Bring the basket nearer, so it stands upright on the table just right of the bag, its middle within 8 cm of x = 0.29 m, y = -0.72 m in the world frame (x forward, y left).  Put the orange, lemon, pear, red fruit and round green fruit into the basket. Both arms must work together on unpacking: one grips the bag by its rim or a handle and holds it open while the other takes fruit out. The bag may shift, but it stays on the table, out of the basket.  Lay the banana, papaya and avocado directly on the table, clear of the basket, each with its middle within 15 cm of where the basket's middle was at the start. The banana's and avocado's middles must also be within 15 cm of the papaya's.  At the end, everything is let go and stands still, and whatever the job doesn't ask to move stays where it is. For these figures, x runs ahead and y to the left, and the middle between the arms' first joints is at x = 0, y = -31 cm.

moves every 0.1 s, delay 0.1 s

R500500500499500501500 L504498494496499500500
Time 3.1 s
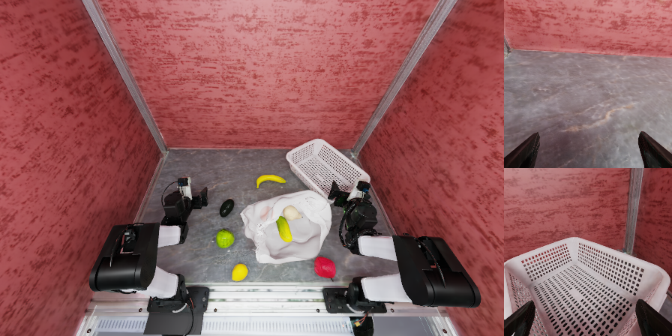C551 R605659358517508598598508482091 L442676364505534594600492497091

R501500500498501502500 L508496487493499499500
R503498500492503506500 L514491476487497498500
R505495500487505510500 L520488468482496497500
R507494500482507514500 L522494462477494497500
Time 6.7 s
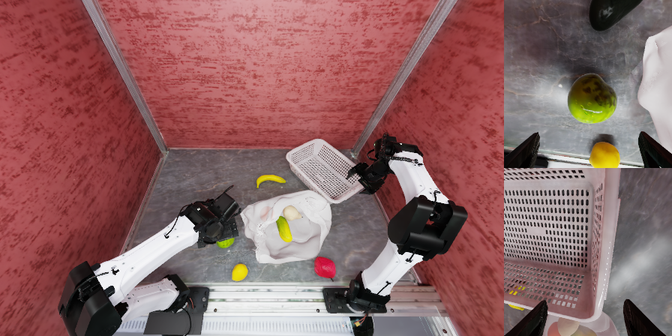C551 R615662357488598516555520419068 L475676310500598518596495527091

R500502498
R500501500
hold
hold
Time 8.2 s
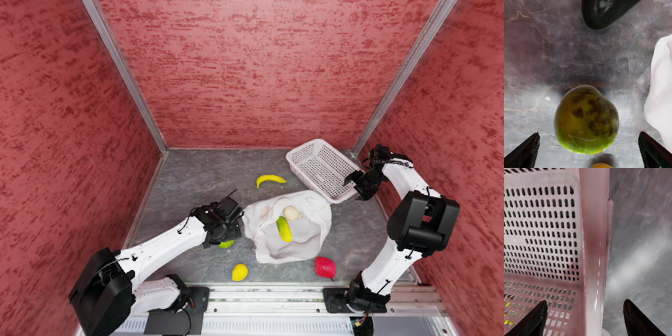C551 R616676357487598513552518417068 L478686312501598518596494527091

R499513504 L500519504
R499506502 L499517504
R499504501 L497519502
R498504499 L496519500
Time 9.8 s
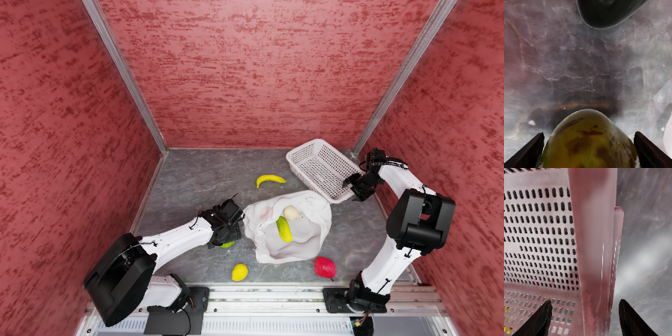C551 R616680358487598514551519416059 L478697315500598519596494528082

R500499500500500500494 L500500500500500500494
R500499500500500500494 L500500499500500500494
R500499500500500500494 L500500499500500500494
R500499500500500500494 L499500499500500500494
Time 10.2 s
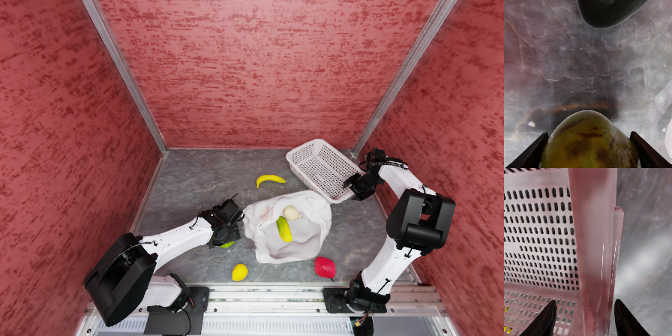C551 R616680358487598514551519416051 L478697315501598519596494528074

R500499500500500500494 L499500499500500500494
R500499500500500500494 L500500499500500500494
R500498500501500500494 L500499500500500500494
R500499501501500500494 L500499500500500500495
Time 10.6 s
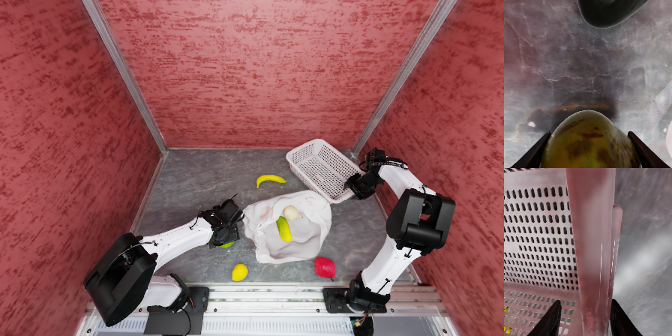C551 R616680358487598514551519416042 L478697315500598519596494528069

R500499501501500500494 L500499500500500500495
R500499501501500500494 L500499500500500500507
R500499501501500500494
R500499501501500500494
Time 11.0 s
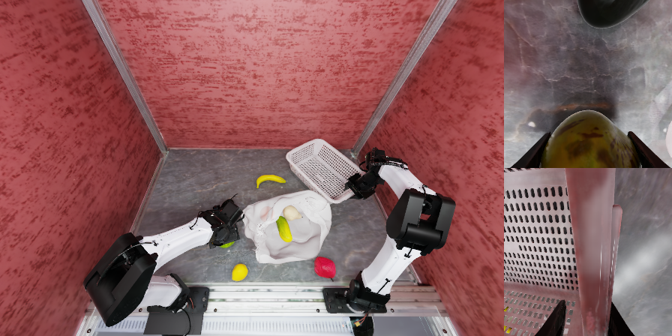C551 R616680358487598514551519416033 L478697315500598519596494528069

R500499501501500500494
R500499501501500500494
R500499501501500500494
R500499500500500500494
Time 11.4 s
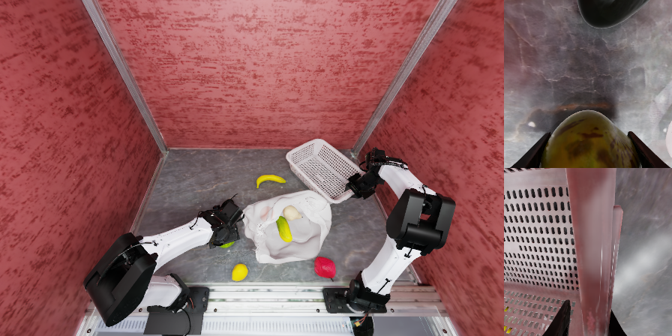C551 R616680358487598514551519416024 L478697315500598519596494528069

R500499500500500500494
R500499500500500500494
R500499500500500500494
R500499500500500500494
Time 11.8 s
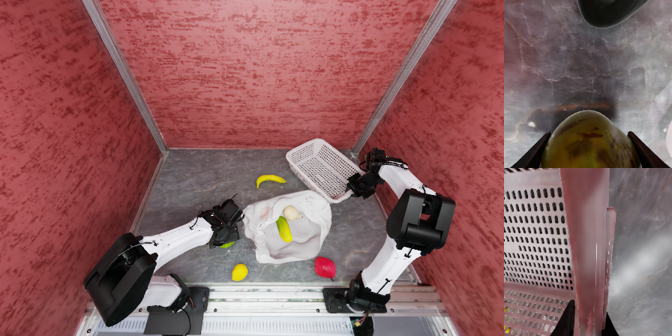C551 R616680358487598514551519416016 L478697315500598519596494528069

R500499500500500500495
R500499500500500500495
R501500499500500499495
R501500499500500499507
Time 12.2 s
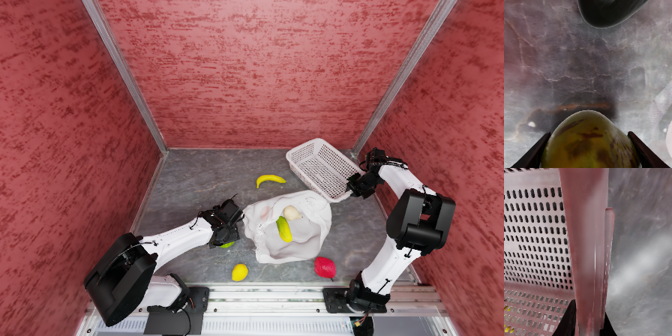C551 R616680358487598514551519416015 L478697315500598519596494528069

hold
hold
hold
R502500495500504500500 L500491498
R504500492500509500500 L499482496
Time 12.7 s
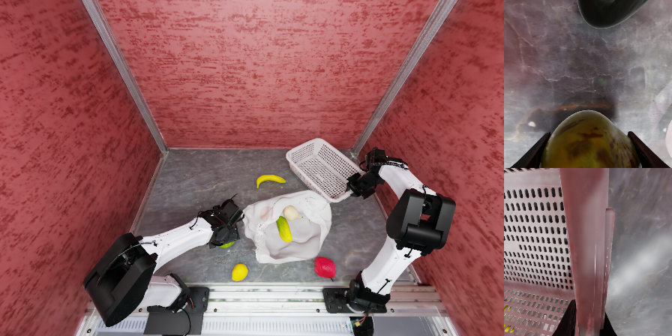C551 R616680358487598515551519416015 L478697315501598519596494528069

R507499485500517500500 L500468494
R511499481500524500500 L500458493
R514500478499528499500 L499454493501501500500
R517501478499531499500 L497455491500502501500
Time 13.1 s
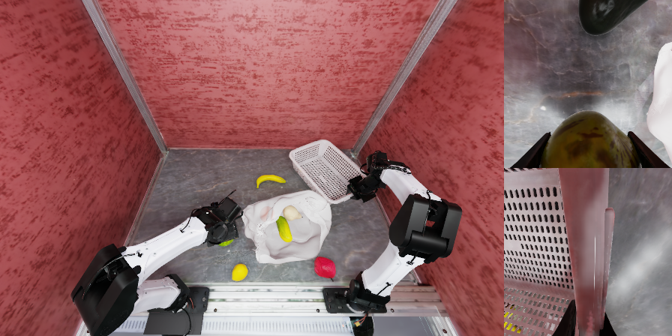C551 R615679354487598516543520412014 L478689314502598520596493527069

R519502478499532499500 L495458491502506500500
R518503477499533499500 L494458493505509499500
R517503471499526499500 L495457496507513498500
R517504466499520498500 L497455499508514496500
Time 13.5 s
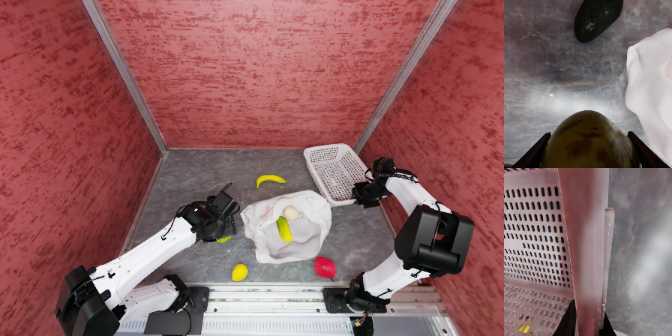C551 R617678346492598520515521403014 L477672313506596526597488521069

R516504459498512498500 L499455502509515496500
R514504456498508498500 L499456503509516496500
R511504455498504499500 L503456504510517495500
R509505454498502499500 L506455506511518495500
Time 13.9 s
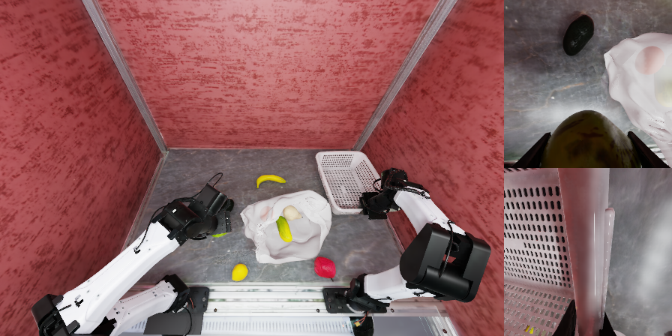C551 R620678333495598521502521402014 L477657313516593534598481507069

R506505454 L513456507513519494500
R504505454 L518456509514520493500
R502504453498498500500 L527460512515521492500
R502505453498497500500 L533462515516522491500
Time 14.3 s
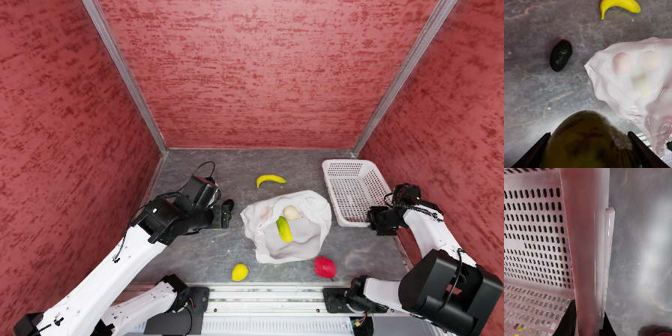C551 R622678320497598521499521402014 L478645315525588541597477490069

R501505453498497501500 L542468518517522490500
R500505454498496501500 L549472520517521489500
R499505454497496502500 L555478522517520489500
R497505454498495502500 L559480523517519489500
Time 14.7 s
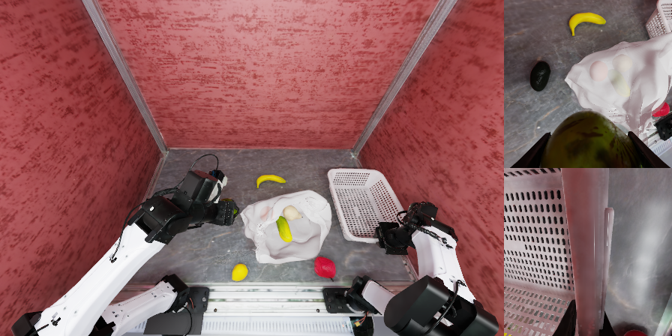C551 R623678303500598521497521402014 L488637318540580545590472467069

R496505455498494503500 L559482524517518488500
R495505456498494503500 L559485524517517488500
R494505471498493503500 L559487523517516488500
R493505485498492504500 L559489521516516489500
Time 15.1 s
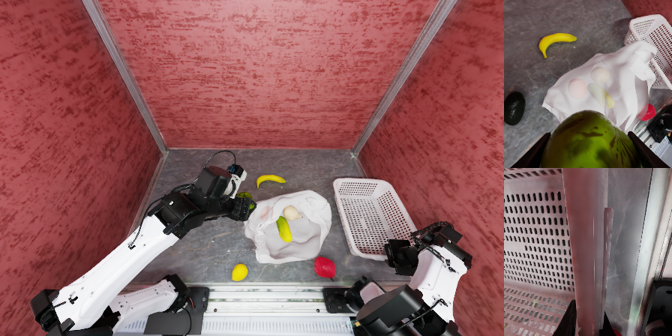C551 R625678289501598521495521402014 L502635323554571546581471450069

R493505496498493504500 L559489521516516489500
R494505498498494504500 L559488521516516488500
R495505498498496504532 L559487519517517488500
R495505498498497504532 L559486518517517487500
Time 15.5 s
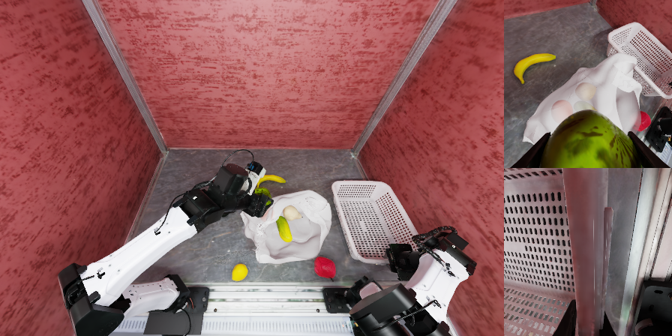C551 R624678287501598521499521402021 L517635328564563545572472436069

R496504498499498504518 L559484517517517487500
R497503499 L559482517517517487500
R498502500 L545480512515513488500
L543475511515513488500
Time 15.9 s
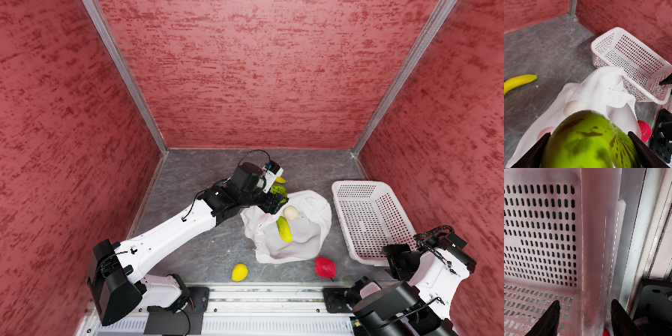C551 R623679286497598519502519402045 L531638332573556540561475424069

L540472509515512487500
L541475510514512488500
L534480507511510490500
L530482506510509491500
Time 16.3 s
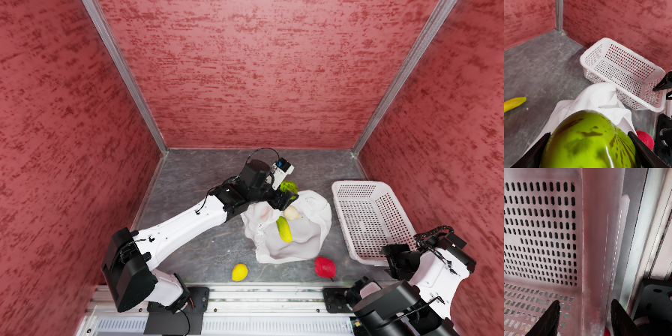C551 R623679287496598519502520402045 L539636335579548538552478417069

L527480505510508491500
L527480505510508491500
L525483504509508492500
L523484504508507492500
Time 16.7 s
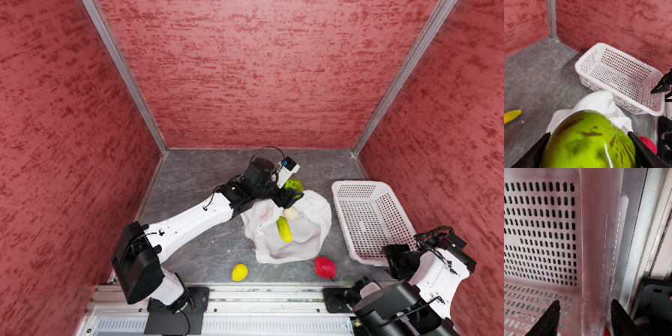C551 R623679287496598519502520402045 L544635336582544536547481414069

L522485503507507492500
L522485503507507492500
L522484503507506493500
L519485502507505493500
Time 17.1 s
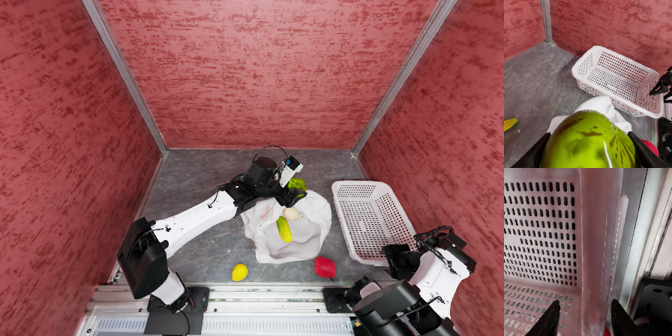C551 R623679287496598519502520402045 L547635337584542534544482412069

L516485501506504494500
L514486500506504494500
L513487501505504494500
L513487501505504494500
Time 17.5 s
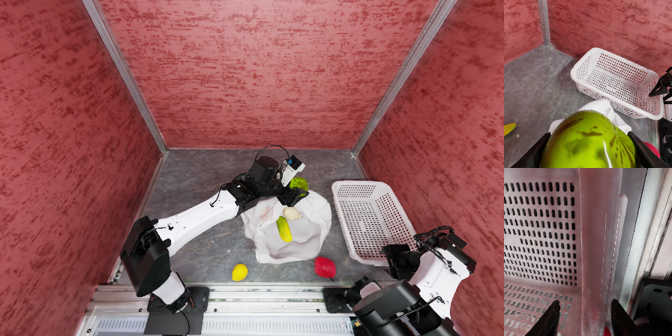C551 R623679286496598519502520402045 L548634337585541533543483411069

L513487501505504494500
L511489501504503495500
L507491500503502496500
L504493500502501497500
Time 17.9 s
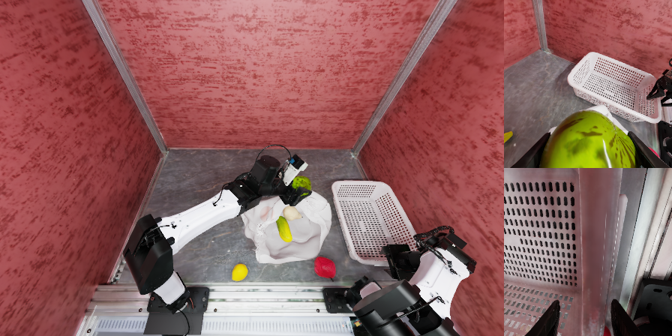C551 R623679286496598519502520402045 L551633338587537532540484410069

L501496501
hold
hold
L499502501
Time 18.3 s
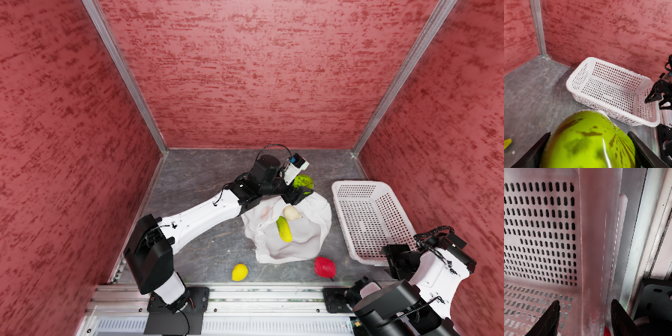C551 R623679286496598519502520402045 L551631338588535532539484409069

L499502500
L499502500
L499502500
L499502500
L499502500
hold
L499502500
L499502500
L499502500
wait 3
R500492499
R500483499
R500469500
R500456502
R496455510504496500500
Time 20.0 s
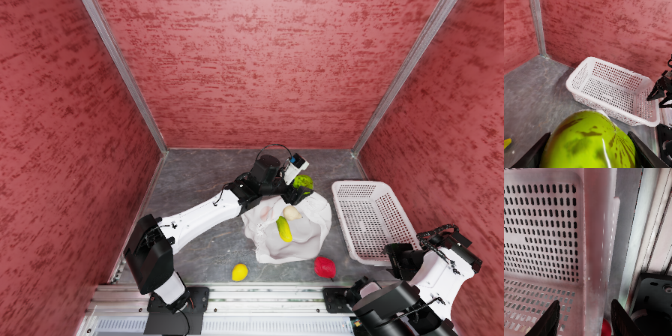C551 R623674287497598520501520402045 L551631338588535532539484409069

R489460516507491503500
R483467525510487506500
R480470533513484506500
R478471538515482506517
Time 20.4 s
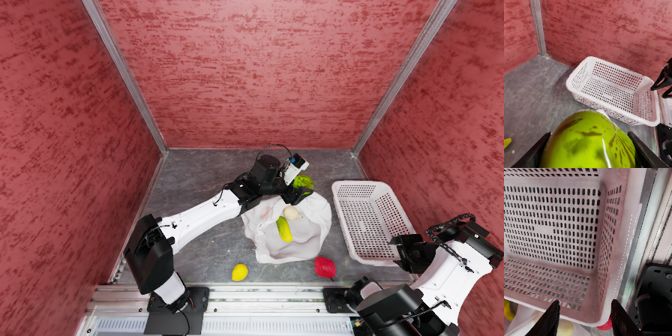C551 R623662292495596526507526404045 L551631338588535531539484409069

R478470539517482506517
R476469539518482506531
R475469539518482506522
R472468538518481507519
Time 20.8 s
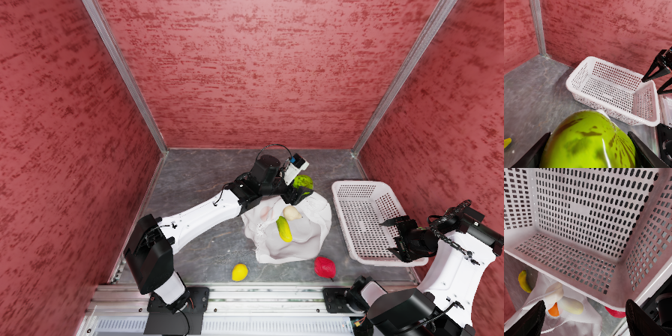C551 R617656303484591538520541411078 L551631338588535532539484409069

R471468538518480507508
R469467536518480507500
R466467534519480508500
R465466533519480508500
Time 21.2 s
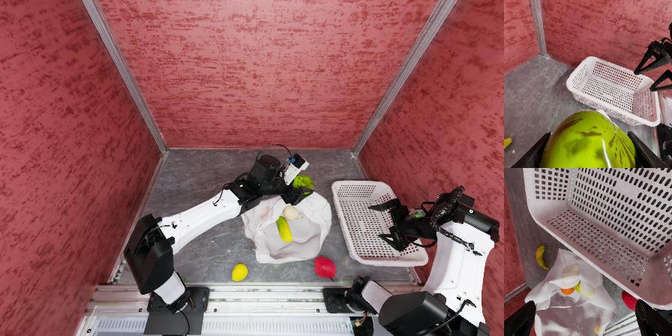C551 R610649312471585545530553420090 L551631338588535532539484409069

R464465531520480509500
R462465529520479509500
R460465527520479510500
R458464524520478510500
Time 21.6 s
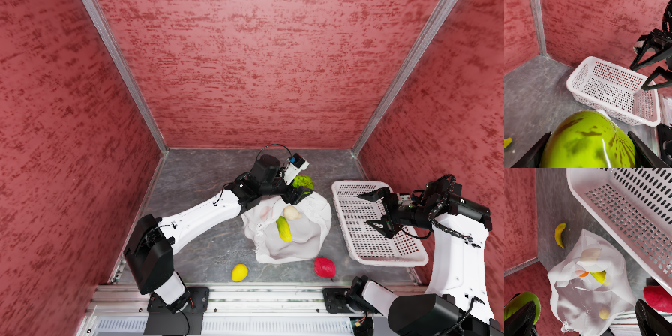C551 R599642321453573549538567437090 L551631338588535532539484409069

R457464522520478511500
R456464519520478512500
R455464516520478513500
R455464512520477513500
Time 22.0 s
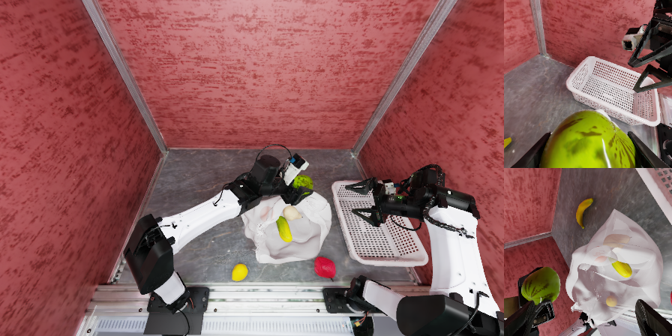C551 R586635326435560547541579455090 L551631338588535532539484409069

R455464509520477514500
R468470506516483511500
R470472504515484510500
R472475503514485510500
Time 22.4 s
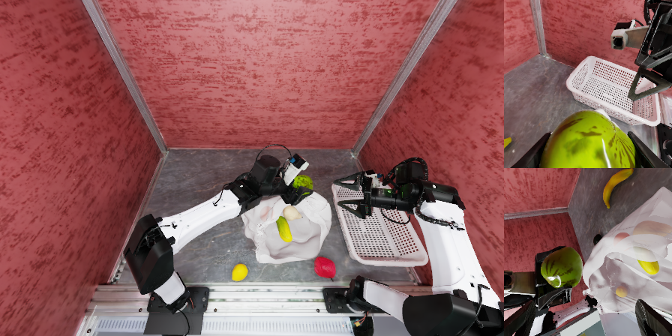C551 R575630329421547539538588471090 L551631338588535532539484409069

R471476502515484509500
R478479502513488508500
R482483503511491506500
R483488504508494504500
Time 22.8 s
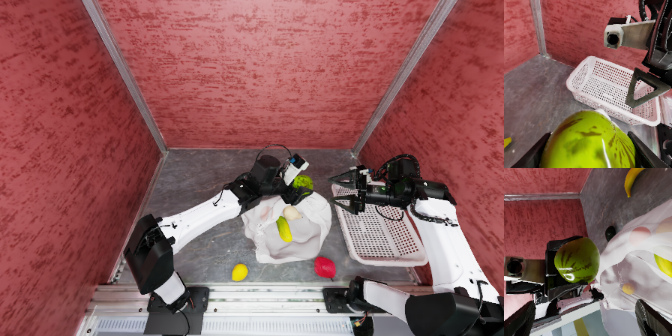C551 R568626329414538533534592482090 L551631338588535532539484409068

R482491503506495503500
R484492503505496503500
R486491502506497503500
R487490502506497502500
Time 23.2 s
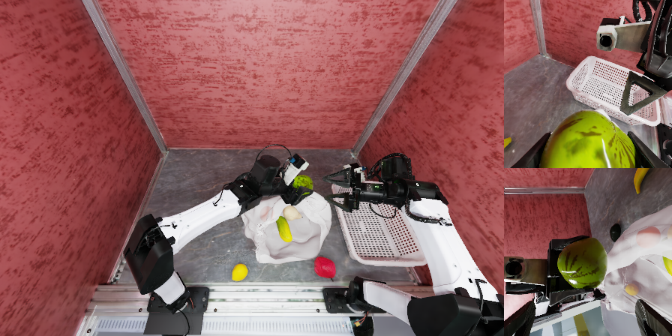C551 R564627331412536531533593485090 L551631338588535532539484409068

R487491501506497502500
R488491502506498501500
R492492501506498501500
R494491500506499500500
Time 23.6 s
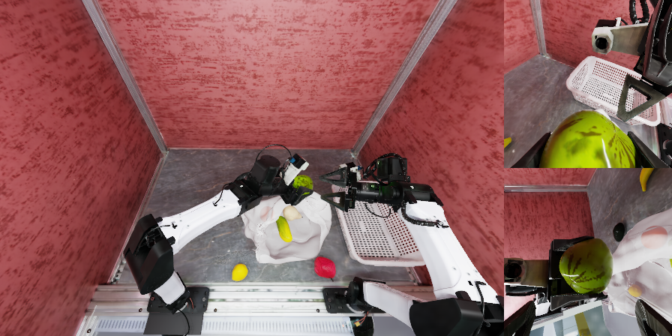C551 R562626331411534530531594485090 L551631338588535532539484409068

R496492500506499500500
R496493499505498499500
R496493499505498499500
R496493499505498499500
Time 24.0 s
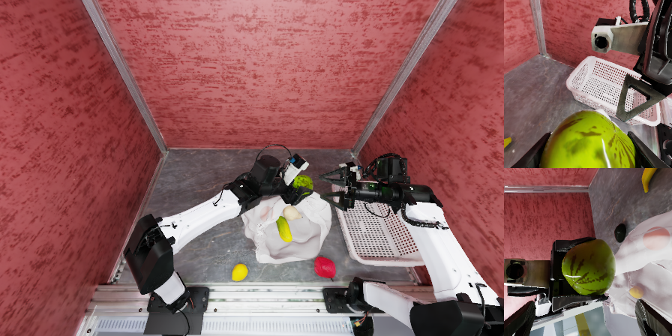C551 R561626332411533530530594486090 L551631338588535532539484409068

R497493499505498499500
R498494500505499499500
R499494500504499499500
R500495500503500500500
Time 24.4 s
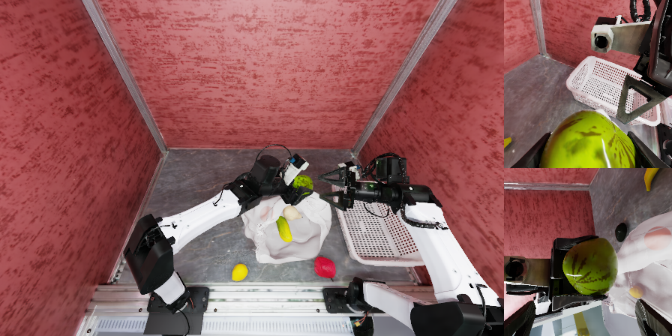C551 R560625331410533530531594488090 L551631338588535532539484409068

R500497501
hold
hold
hold
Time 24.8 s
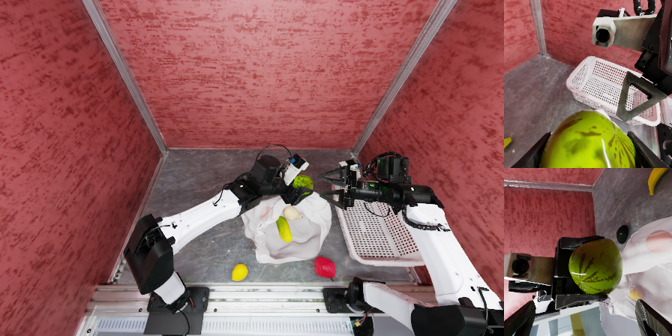C551 R560624331410532531531595492090 L551631338588535532539484409068

hold
hold
hold
hold
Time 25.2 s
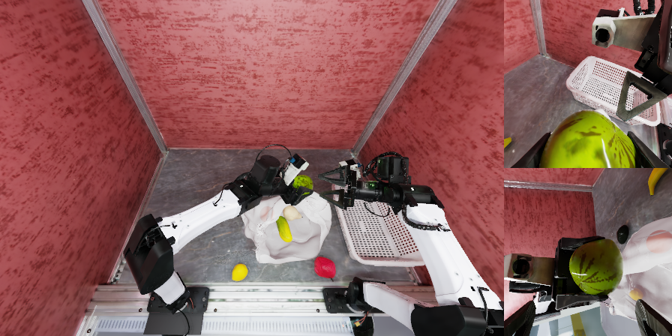C551 R560624331410532531531595491090 L551631338588535532539484409068

hold
hold
hold
hold
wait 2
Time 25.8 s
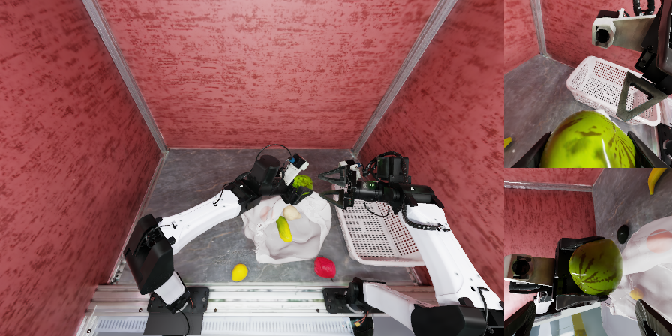C551 R560624331410532531531595490090 L551631338588535532539484409068

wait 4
R499501501
R490509507
R482516512
R484514512
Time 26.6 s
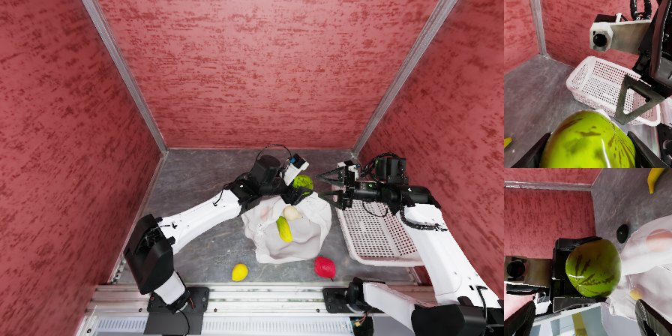C551 R558626332410532529531595489090 L551631338588535532539484409068

R484507515502502499500
R485502517504503499500
R483504515503502499500
R490504513502503500500
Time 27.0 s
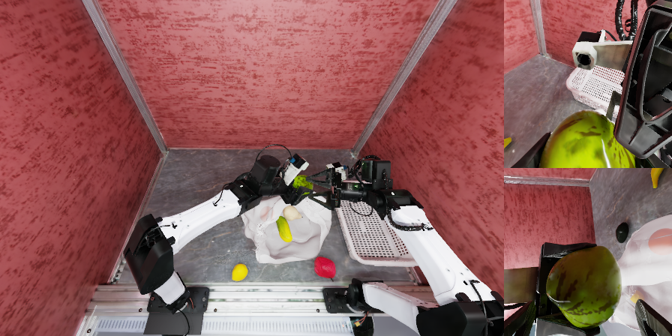C551 R552630334410533527531594490090 L551631338588535532539484409068

R493503514502504500500
R493503513501503500500
R491503511
R492503511
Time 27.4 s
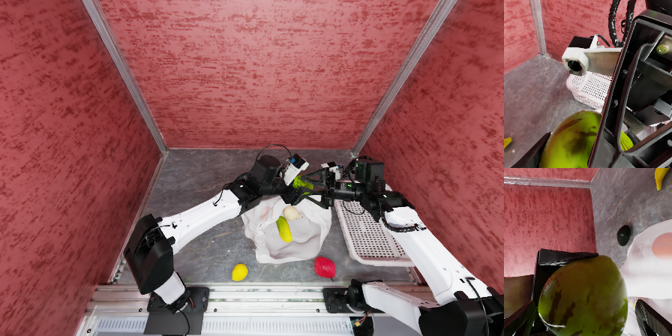C551 R549631335410532529531595491090 L551631338588535532539484409068

R493504510
R493504510
R493505510
R495504509
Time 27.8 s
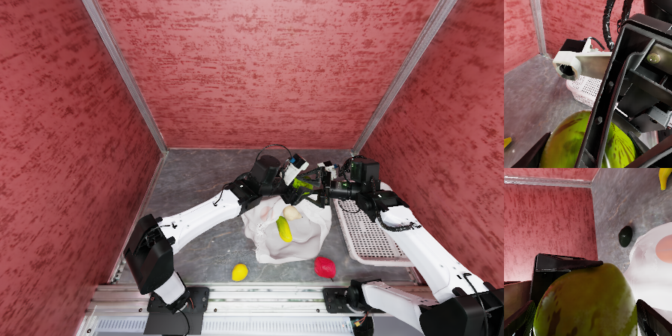C551 R546632337410532529531595491090 L551631338588535532539484409068

R498504508
R500503507
R500502506500502499495
R500503505500502499495
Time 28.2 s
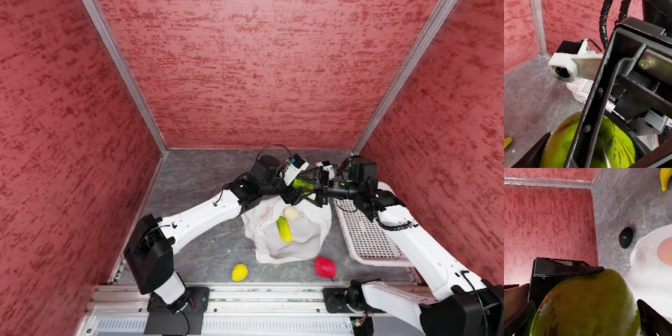C551 R545632337410532529531595491090 L551631338588535532539484409068

R500503505500501499494
R500502504500501499494
R500501503500501500494
R500499502501500500494
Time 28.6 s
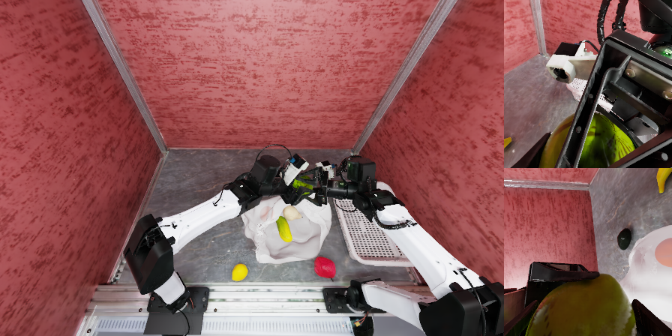C551 R545633338410533530531594490081 L551631338588535532539484409068

R500498501501500500494
R500499500500500500494
R500499500500500500494
R500499500500500500494
